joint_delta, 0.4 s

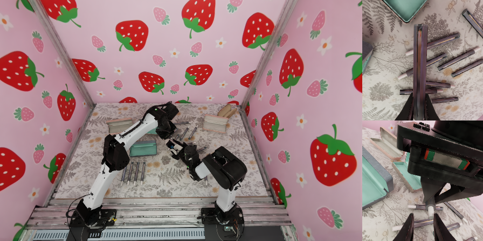R joints 35 103 26 66 0 -31, 354 -61 105, 81 56 -18, 56 -66 50, 28. L joints -41 140 139 -74 -1 -78, 400 -39 109, 20 -16 -96, 58 -77 25, 15. Camera -148 -78 893, 65 -3 -76, -2 -100 3

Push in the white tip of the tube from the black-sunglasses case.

R522347400419586582501 L491499492494520498485
